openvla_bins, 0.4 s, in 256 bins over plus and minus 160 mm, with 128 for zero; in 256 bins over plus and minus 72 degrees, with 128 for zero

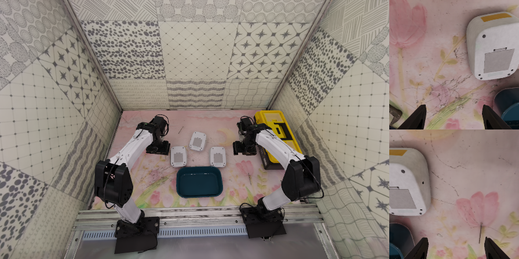R 258 134 877, -3 53 85, 100 2 2, 65. L -186 125 857, -1 50 87, 99 10 -4, 65. Camera 902, 2 -61 -80

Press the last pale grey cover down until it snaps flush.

128 128 128 128 128 128 182 128 128 128 128 128 128 183
